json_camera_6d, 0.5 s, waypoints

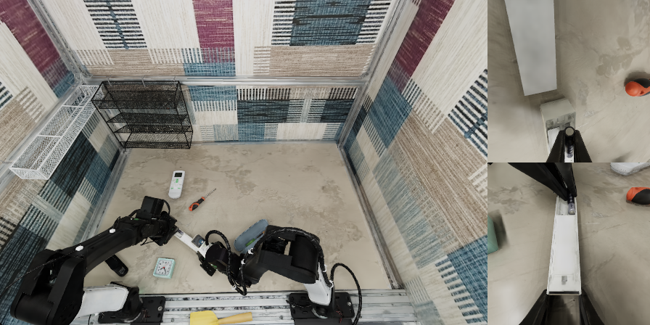R -156 334 863, -68 -2 73, 57 -65 51, 28. L -268 261 895, 26 30 92, 49 -86 14, 9. Camera 890, -1 -64 -77
{"right": {"position": [-0.156, 0.334, 0.863], "rotation": [-0.462, -0.763, -0.452, 0.566, -0.646, 0.512], "gripper": 0.028}, "left": {"position": [-0.268, 0.261, 0.895], "rotation": [-0.830, -0.414, 0.373, 0.491, -0.861, 0.137], "gripper": 0.009}}

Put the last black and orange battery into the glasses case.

{"right": {"position": [-0.158, 0.337, 0.862], "rotation": [-0.462, -0.763, -0.452, 0.562, -0.646, 0.516], "gripper": 0.010}, "left": {"position": [-0.268, 0.242, 0.873], "rotation": [-0.825, -0.425, 0.373, 0.496, -0.861, 0.116], "gripper": 0.002}}
